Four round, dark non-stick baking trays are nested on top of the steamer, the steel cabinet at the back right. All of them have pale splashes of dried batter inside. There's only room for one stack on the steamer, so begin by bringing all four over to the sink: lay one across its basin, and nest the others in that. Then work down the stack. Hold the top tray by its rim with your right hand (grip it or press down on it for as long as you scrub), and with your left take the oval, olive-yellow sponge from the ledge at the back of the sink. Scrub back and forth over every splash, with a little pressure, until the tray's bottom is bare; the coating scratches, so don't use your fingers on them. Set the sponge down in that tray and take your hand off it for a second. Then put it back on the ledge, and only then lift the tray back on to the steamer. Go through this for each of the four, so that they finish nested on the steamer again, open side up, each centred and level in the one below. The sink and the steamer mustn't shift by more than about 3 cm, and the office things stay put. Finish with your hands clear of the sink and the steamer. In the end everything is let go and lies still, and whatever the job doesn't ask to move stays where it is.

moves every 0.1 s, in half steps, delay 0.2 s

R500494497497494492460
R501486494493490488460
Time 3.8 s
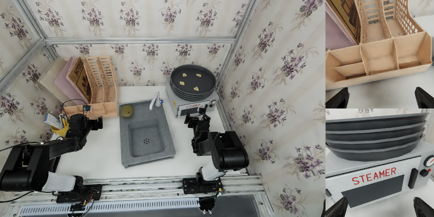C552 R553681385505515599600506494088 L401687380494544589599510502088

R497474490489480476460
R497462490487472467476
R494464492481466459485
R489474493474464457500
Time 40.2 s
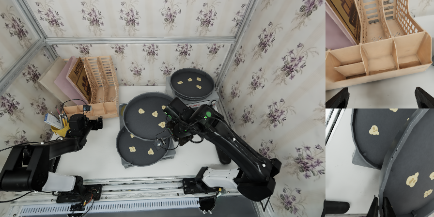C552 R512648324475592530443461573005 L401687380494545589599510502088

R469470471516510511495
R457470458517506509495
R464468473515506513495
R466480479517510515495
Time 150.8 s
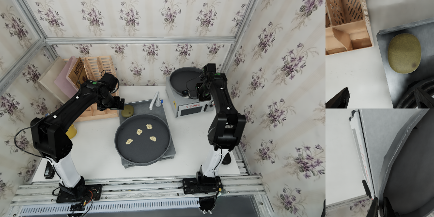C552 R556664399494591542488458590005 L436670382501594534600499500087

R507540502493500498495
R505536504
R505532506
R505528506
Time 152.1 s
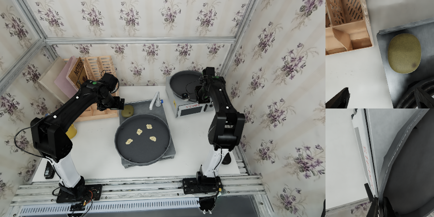C552 R557670400494591541487459590005 L436670382501594534600499500087

R502510496
R501508492
R501508492
R501508492
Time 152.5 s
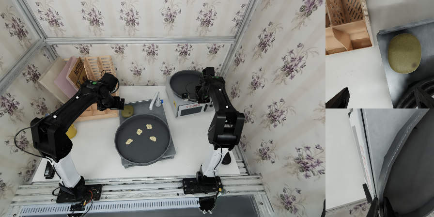C552 R557671401494591541487459590005 L436670382501594534600499500087

R501508492
R501508492
R501506492
R501506492
R501504492
R499504493
R501502494
R501502494
R501502494
R501502494
R501502494
R501502494
R499502496498502501520
R499502496498502501520
R499500498500502500516
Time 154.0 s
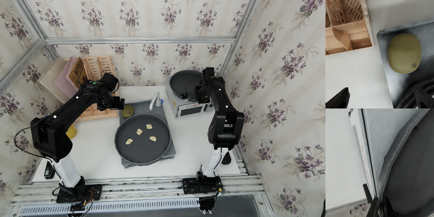C552 R557671400495592540487460591008 L436670382501594534600499500087

R499494511
R499494511506500501500
R499494511
R499472498
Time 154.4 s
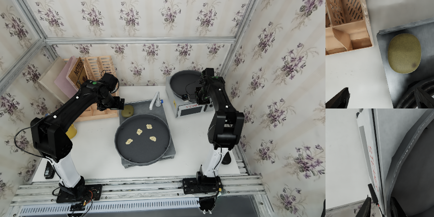C552 R557672398495593536488463592024 L436670382501594534600499500087

R500450487
R489444460506496501500
R477440434506492501500
R467444415506488501500
R472456431506490501500
R463470433506486501500
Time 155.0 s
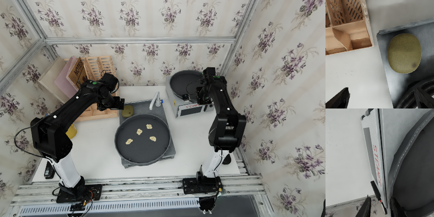C552 R557667391495593537487463592024 L436670382501594534600499500087

R458484429503486500500
R451488417503482500500
R459478438506486501500
R464474437508486501500
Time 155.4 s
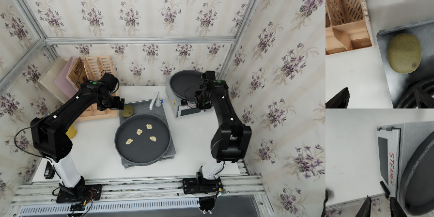C552 R550665379492593536481463591024 L436670382501594534600499500087

R463480433506488501500
R455488416504486502500
R462484435504488502500
R467484435504490502500
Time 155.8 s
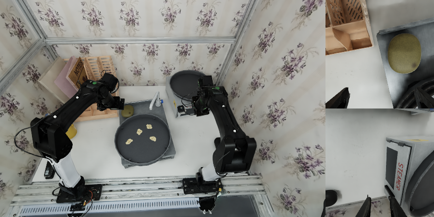C552 R545664370490593537476462589024 L436670382501594534600499500087

R464488431503490500500
R459492415503486500500
R469490431503490500500
R471488434503492500500
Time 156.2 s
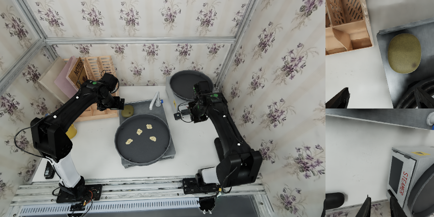C552 R540662360488592537470461587024 L436670382501594534600499500087

R467494432501492502500
R458498416500488500500
R471496434501492502500
R471496436501494502500
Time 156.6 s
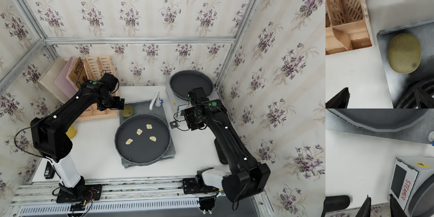C552 R533661348485592536463461584024 L436670382501594534600499500087

R465502436501494502500
R455506423500492500500
R468502439
R471500444503500500500 L508504504
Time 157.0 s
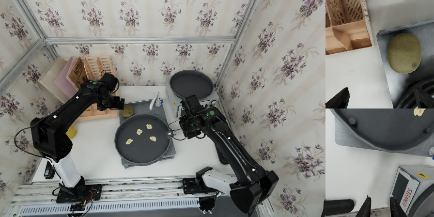C552 R525662338482592535457461581024 L436670382501594534600499500087

R466504443503498500500 L515508509498500501500
R454508432503494500500 L523512513
R471504449 L518512514
R473504452502502503500 L532524518493500501500
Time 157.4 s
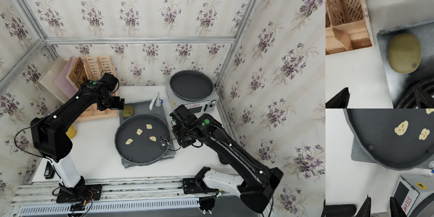C552 R518663328481592533451462578024 L437670383501594534600499500087

R468504449504502505500 L540530522493500501500
R457506438502496503500 L545534526492498499500
R468504452 L538532516491498502500
R475506464502504503500 L531528514493496501500
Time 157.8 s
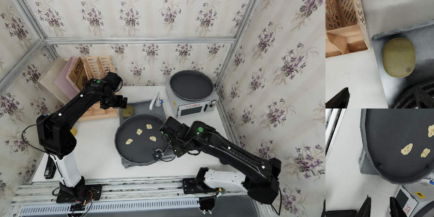C552 R511664319479592533447461575024 L442672386501595532600499499087

R478502472502504503500 L528524514493496501500
R477502470 L525524513493498501500
R478502474502500503500 L524524512493498501500
R482498481 L521524507493498501500
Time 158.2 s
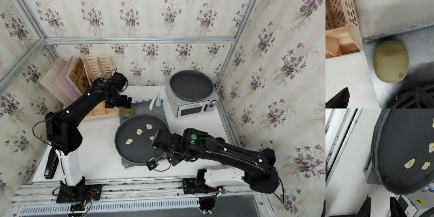C552 R507665313479592533446461575024 L445674388501595531600499500087

R485496484 L519522505493498501500
R485494487504500505500 L518522506
R485492487502498506500 L518522506
R486492488502498506500 L516524505
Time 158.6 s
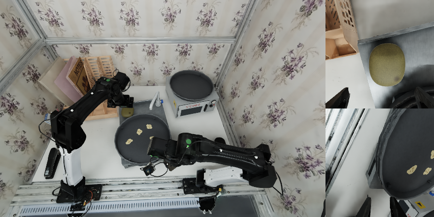C552 R506666311480592533446462575024 L447675389501595530600499500087

R485490487502498506500 L518522504
R485488491502498506500 L516520505
R488488494503498508500 L514518505
R492484499503500508500 L511518504
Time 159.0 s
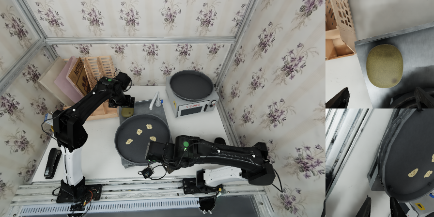C552 R504667309481593532445462574024 L448675389501596529600499500087

R492484499503498508500 L508518504
R493484501503498508500 L507518502
R493484501503498508500 L507518502
R493486501503498508500 L507516502
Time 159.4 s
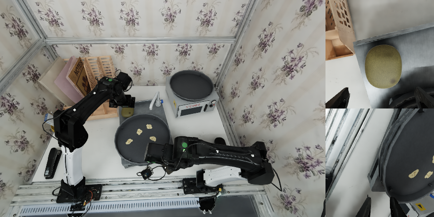C552 R504667309480592533445462574024 L449676389501596529600499500087

R494488499502498506500 L506510501
R496492501 L503502500
R496494501
hold
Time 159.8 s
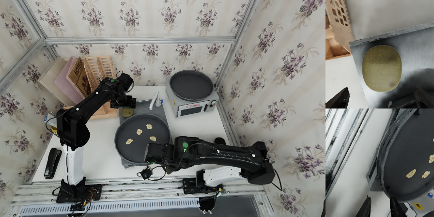C552 R503666309479592534446460574024 L449678389500596527600499501087

hold
hold
hold
hold
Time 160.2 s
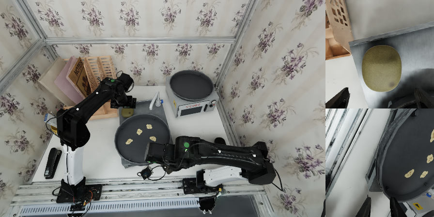C552 R503665309477591534446459574024 L449678389500596527600499501087

hold
R496514505 L499512506
R492528509 L499524508
R487546515 L499534511
R488556517499500498500 L499540511
R487554515 L501538512
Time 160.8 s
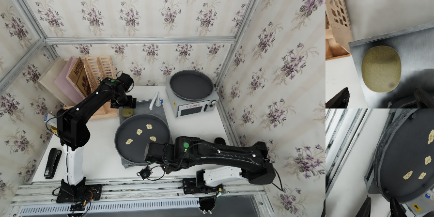C552 R502667309476591534446458573024 L450679390501596528600499501087

R485544509 L501532512
R485538507 L501536512
R489536506 L499540508
R492538506 L499542508
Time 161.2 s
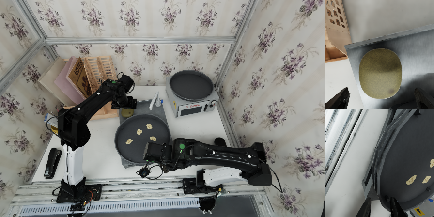C552 R500672312475590536447457573024 L450681391501596529600499501087

R497534502496500495500 L498536507
R497534502496500495500 L499534508
R498534501496500495500 L496534508
R500538503495500494500 L496538508
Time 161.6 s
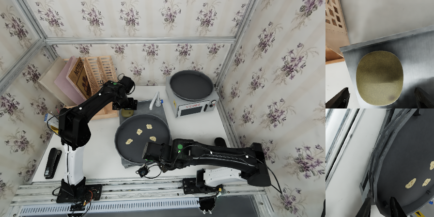C552 R499675313474590536448456573024 L450684391501596529600499501087

R501536504495500494500 L495538506
R501532502495500494500 L495534506
R502526499495498494500 L495528506
R503524498495498494500 L495522504
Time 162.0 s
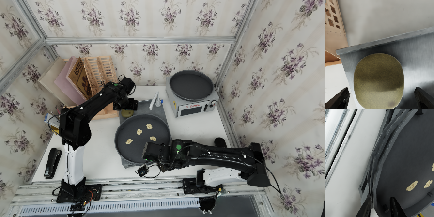C552 R498677314474589536448455573024 L451686392501596529600499501087

R505524496495498494500 L494522502
R508524497494500492500 L494522502
R508524497494500492500 L494522502
R508520497495500494500 L494520502
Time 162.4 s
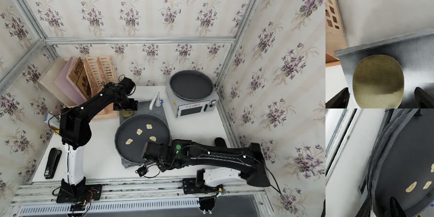C552 R498678314474590536448456573024 L451687392501596529600499501087

R505512496 L494512502
R502506499 L496506501
hold
hold
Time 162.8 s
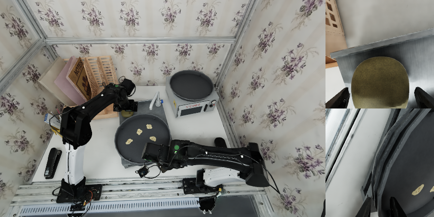C552 R498680314476591534447459574024 L450690393500596528600500501087

hold
L502496499
hold
L502496499
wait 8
R500500500500500500476 L500498500500498500460
R500500500500500500476 L502498499500498500460
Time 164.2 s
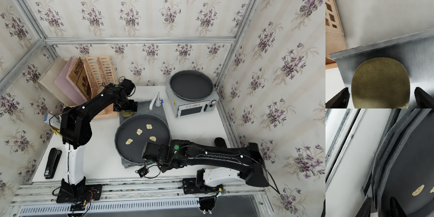C552 R498680314476591534447459574024 L450690393501596527600499500087

R500500500500500500491 L500498500500498500460
R500498500500500500495 L500496500500498500460
R500498500500500500495 L500496500500498500460
R499498498500500500495 L501496502500498500460
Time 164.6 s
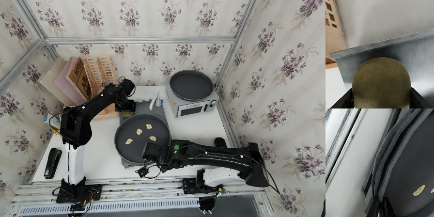C552 R498680314476591534447459574005 L450690392500596527600499500068

R500498500 L501472502
R500498500 L502450503
R499500498 L502428503500514500490
R500498500 L500424497497528502490
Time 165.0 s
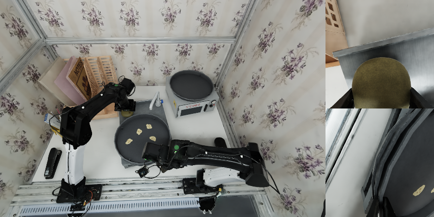C552 R498680314476591534447459574005 L450685393501596528600499500068

R500498500 L499440486494542505490
R499498498 L499458476491550507490
L507482457488556507490
R499498498 L518488448489558506490
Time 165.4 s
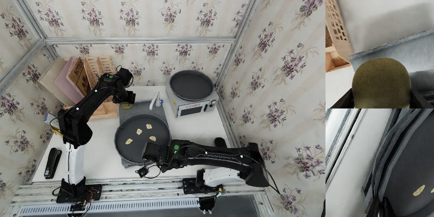C552 R498680314476591534447459574005 L451671394506595532599498487068

R500498500 L531494435492560503490
L541490422497560502490
L549480416502562499490
L557470420508562494490
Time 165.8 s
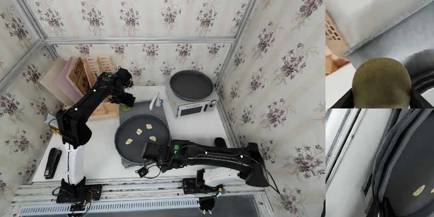C552 R498680314476591534447459574005 L452673386508597522593500463068

L556472429508560491490
L552480434508560491490
L552484434507560492490
L554488430507560492490
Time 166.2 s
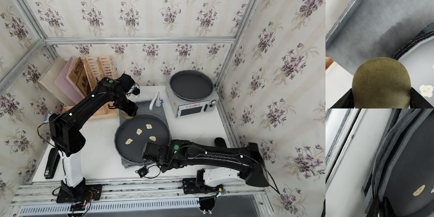C552 R498680314476591534446459574005 L460670373515597518579499439068

L556486429507560492490
L555484427507560492490
L555484427507558492490
L552486427505558491490
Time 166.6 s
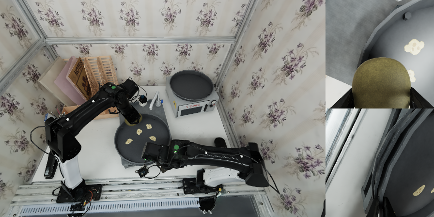C552 R498680314476591534446459574005 L468670360520597512557498418068

L549496429504558492490
L542502434504558492490
L531502455504544492490
L521512471504528492490
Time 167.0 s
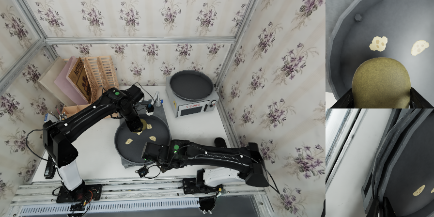C552 R498680314476591534446459574005 L474671350523597506534497406068

L516518485505518491490
L515524486504512492490
L515518491504510489490
L516512495506508488490
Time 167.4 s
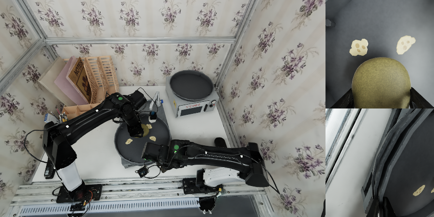C552 R498680314476591534446459574005 L474677347522597503527497404068

L518506494506508488490
L517502492504508489490
L517502492504508489490
L515504491505508491490
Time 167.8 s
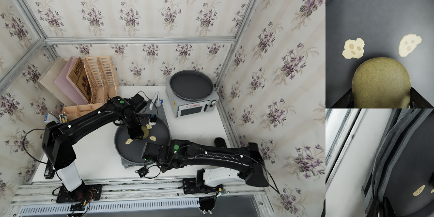C552 R498680314476591534446459574005 L475680347523597504527497404068

L514504489504508492490
L513498490504506492490
L511498491502506493490
L510498490502506493490
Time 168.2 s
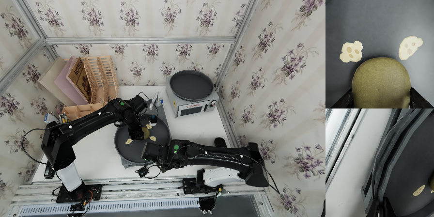C552 R498680314476591534446459574005 L475681347524597504526498404068

L508496491502506493490
L508496491502506493490
L508496491502506493490
L508496491501506494490
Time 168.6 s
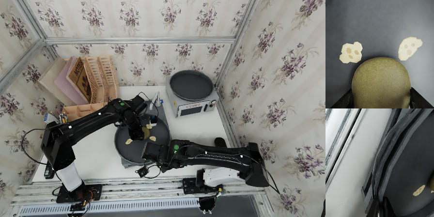C552 R498680314476591534446459574005 L476681347525597505526498403068

L507496492499504496490
L506498495
hold
hold
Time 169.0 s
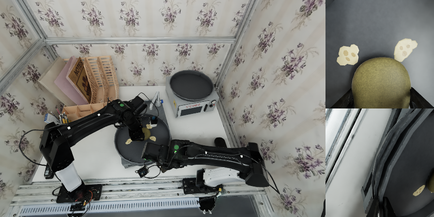C552 R498680314476591534446459574005 L477681346527596504524498403068

hold
hold
L478500524505500504490
L458506548509500505490
L463508544508500507490
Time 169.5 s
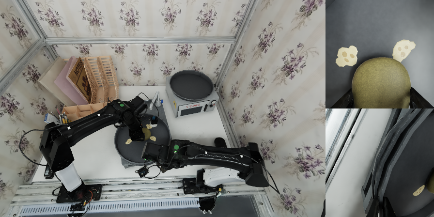C552 R498680314476591534446459574005 L476681346528596504523498403068

L453514554508498507490
L450518556505500506490
L484522525498500501490
L518526491489500496490
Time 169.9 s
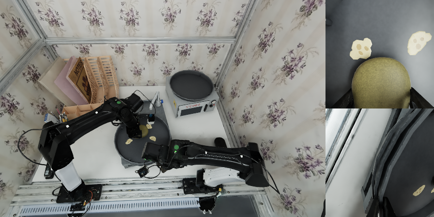C552 R498680314476591534446459574005 L472681352528596507523501403068

L547530463484502492490
L564534445485500494490
L569534439488496497490
L552534447487494500490
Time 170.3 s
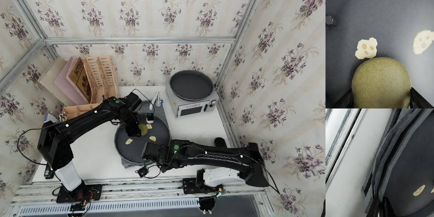C552 R498680314476591534446459574005 L476681350532595507521500402068

L509534485492492509490
L465534527498490517490
L446534547502490522490
L433534567502492522490
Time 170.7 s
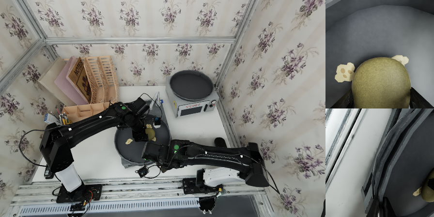C552 R498680314476591534446459574005 L482681346534594507519500402068

L423534580499494521490
L433536567498494520490
L461536512490498513490
L490538457482500509490
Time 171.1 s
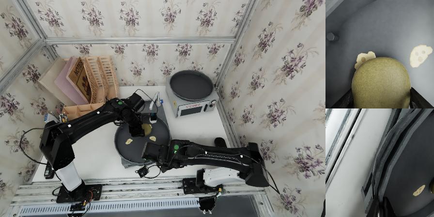C552 R498680314476591534446459574005 L475681356533594510523502403068

L500540432478500507490
L504540408476498508490
L513540389476498508490
L508542400476496511490
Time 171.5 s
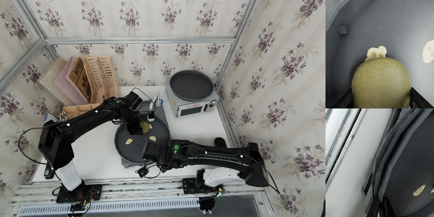C552 R498680314476591534446459574005 L476681352534593511522503402068

L467540422479494516490
L427540445483490523490
L404538451485490527490
L387538449484492528490
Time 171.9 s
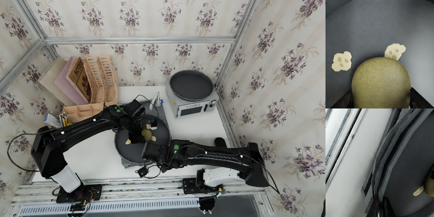C552 R498680314476591534446459574005 L478681343536593509519502402068

L376538455485492527490
L391536463487494525490
L443538486486496518490
L497540510490498510490
